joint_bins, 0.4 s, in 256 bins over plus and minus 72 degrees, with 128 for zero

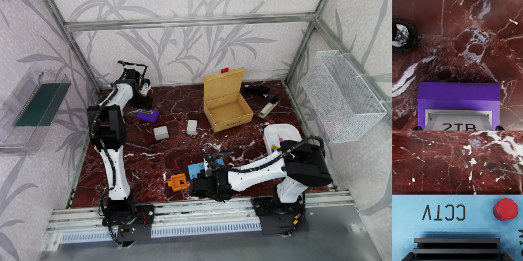R joints 84 92 44 -28 43 69, 141 -29 50, 69 11 -71, 16 -99 0, 64. L joints -2 125 104 -48 4 15, 511 263 87, 38 -10 -92, -33 -94 -3, 56. Camera -199 32 872, 57 -2 -82, -6 -100 -2

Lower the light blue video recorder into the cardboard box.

128 128 128 128 128 128 61 128 128 128 128 128 128 50
